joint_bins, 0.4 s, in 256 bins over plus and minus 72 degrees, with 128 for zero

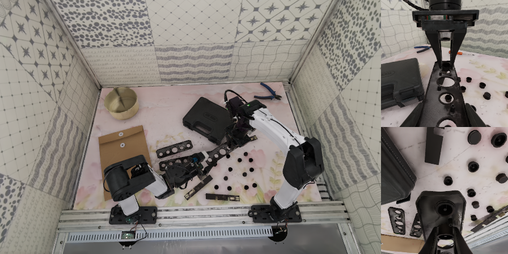R joints 28 99 84 -74 -12 83, 266 -126 131, -10 19 -98, -83 -56 -2, 20. L joints -61 99 18 76 -5 4, 206 -32 124, 56 -82 -9, -83 -56 -4, 49. Camera -139 38 977, 51 2 -86, -1 -100 -2

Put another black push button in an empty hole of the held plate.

128 128 128 127 126 128 43 128 128 128 127 128 128 69
